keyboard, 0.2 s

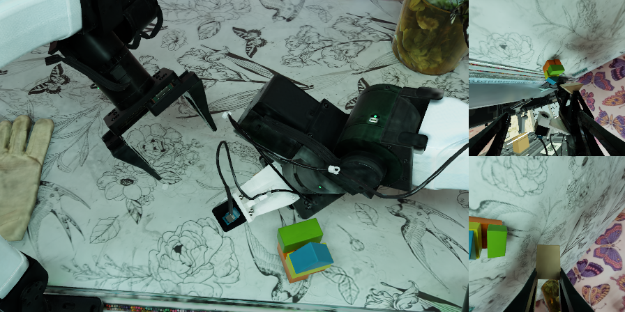R 69 542 332, -18 86 48, -52 -49 70, 29. L -64 513 352, 59 72 -37, 74 -29 61, 94. Camera 701, 1 83 55, 100 -1 0

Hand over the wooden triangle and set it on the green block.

R> d7 f10 s8 k7 e4 l2 x28 L> a11 f1 s8 z2
